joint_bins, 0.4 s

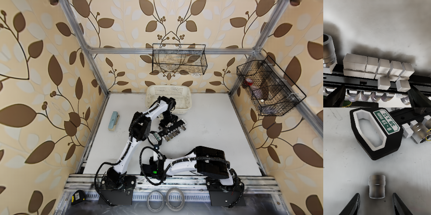R joints 85 118 70 -28 43 71, 147 82 27, 70 12 -71, 16 -99 -1, 44. L joints -35 146 130 -80 18 -81, 362 -6 33, -23 -22 -95, 74 -67 -2, 89. Camera -137 43 890, 62 2 -78, 1 -100 -1

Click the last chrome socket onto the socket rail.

128 128 127 128 128 128 124 128 128 128 128 128 128 248
